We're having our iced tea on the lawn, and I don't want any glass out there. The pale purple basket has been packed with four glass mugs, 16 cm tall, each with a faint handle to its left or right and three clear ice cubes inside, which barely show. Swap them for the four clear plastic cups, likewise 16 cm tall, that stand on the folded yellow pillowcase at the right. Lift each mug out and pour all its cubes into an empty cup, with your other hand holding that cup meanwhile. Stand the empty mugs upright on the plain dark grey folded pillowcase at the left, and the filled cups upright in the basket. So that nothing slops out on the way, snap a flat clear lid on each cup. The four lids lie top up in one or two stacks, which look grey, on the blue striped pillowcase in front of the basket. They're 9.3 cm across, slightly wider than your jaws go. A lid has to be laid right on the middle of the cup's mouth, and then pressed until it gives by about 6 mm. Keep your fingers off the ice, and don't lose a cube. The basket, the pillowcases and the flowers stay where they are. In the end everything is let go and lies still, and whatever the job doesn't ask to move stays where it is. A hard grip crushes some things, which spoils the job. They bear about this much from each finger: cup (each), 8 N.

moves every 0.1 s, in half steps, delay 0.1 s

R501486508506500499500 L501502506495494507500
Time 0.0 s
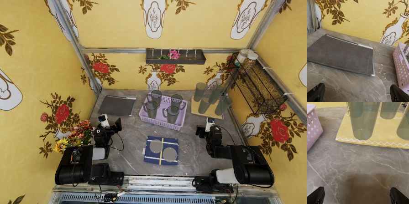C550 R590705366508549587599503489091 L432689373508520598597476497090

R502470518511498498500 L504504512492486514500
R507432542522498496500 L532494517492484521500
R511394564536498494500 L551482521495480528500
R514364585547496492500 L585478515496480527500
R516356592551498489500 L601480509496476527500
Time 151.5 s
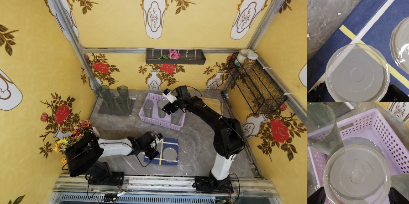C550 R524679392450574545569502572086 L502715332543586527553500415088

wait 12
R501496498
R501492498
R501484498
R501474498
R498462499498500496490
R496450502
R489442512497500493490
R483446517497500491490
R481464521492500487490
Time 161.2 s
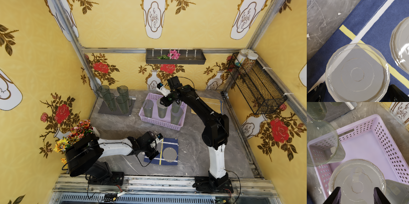C550 R517674397459583538568501573046 L502715332543586527553501415087

R522606469468504480500
R533636450455504474500
R545666429442506464500
R558692406429506458500
R574718383416506449500
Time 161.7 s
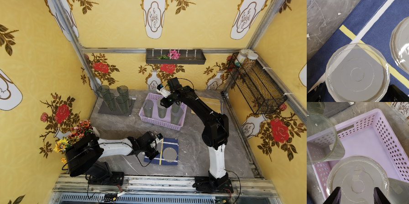C550 R518675397459583538569501573046 L502715332543586527553501415087

R585736364406506442500
R596746345398506436500
R595742347398506436500
R595742347400506437500
R595742347399506439500
R595740347399506439500
R576710377415506448500
R557678408431506459500
R538634439449504472500
R519590469468504483500
R506554487481502492500
R493516507497502500500
R490492510500502503500
R490472515502502504500
R497460508
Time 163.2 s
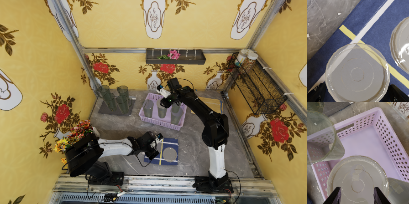C550 R518674397459583539569500572046 L502715332543586527553501415087

R504466498
R517492480491500499500
R525498471491500499500
R523494474493500500500
R519492477
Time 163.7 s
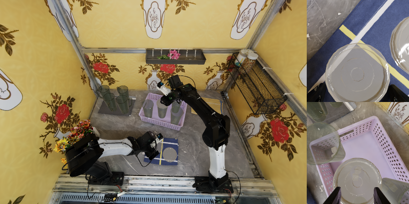C550 R518668395459582540569499573046 L502715332543586527553501415087

R512496489
R513506492
R509512494494500498500
R509512494494500498500
R509510494
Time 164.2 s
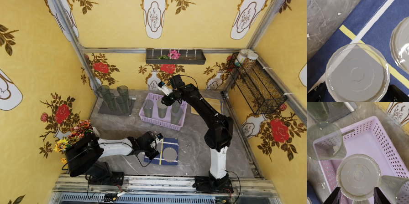C550 R519667395458581540569499572046 L502715332543586527553501415087

R509510494
R506508495
R505506496
hold
hold
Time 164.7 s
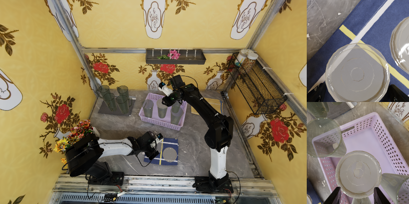C550 R520668394459583539569501572046 L502715332543586527553501415087

hold
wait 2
R501496488 L496498499499500502490
R503492475502500501500 L492494497498500503490
R505484440 L492480494497500505490
R506468414505496503500 L490468493
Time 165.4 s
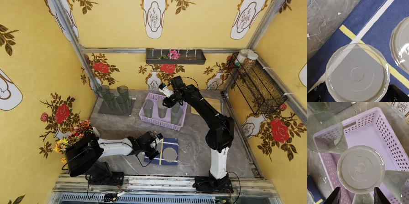C550 R523669387460585536569502573046 L501715332541587526553501415087

R506458390509496504540 L488446499498498503490
R500456374513496506540 L490424508500496500490
R497484371511496505525 L500396532502490497490
R500510381511500505505 L504376557506486492490
R503548395509502504500 L502360582507478490490
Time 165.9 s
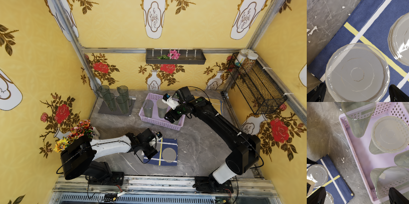C550 R525665360456582536564501577089 L498705334535591524556501417087

R504574403509506504500 L493356590506476492490
R504588407509506504500 L489354600506472492490
R503590412510508507500 L488362604505472493490
R503588415510506507500 L484380611503472495490
R505588413510506507500 L479390614502472497490
